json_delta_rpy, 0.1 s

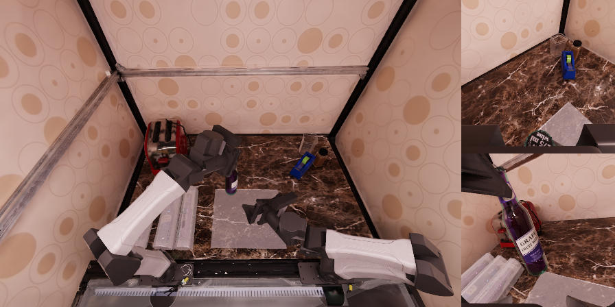R 197 -21 190, 83 53 -14, 47 -82 -34, 68. L 292 55 312, 64 -56 -53, -66 -75 -1, 27. Camera -125 62 876, 64 -1 -77, -1 -100 0

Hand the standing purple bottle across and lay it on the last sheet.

{"right": {"position": {"x": 10.8, "y": -7.3, "z": 10.8}, "rotation": {"roll": 1.5, "pitch": -5.8, "yaw": 2.1}, "grip": 0.96}, "left": {"position": {"x": 0.3, "y": -15.3, "z": -0.1}, "rotation": {"roll": 0.0, "pitch": -0.1, "yaw": -1.5}, "grip": 0.00}}
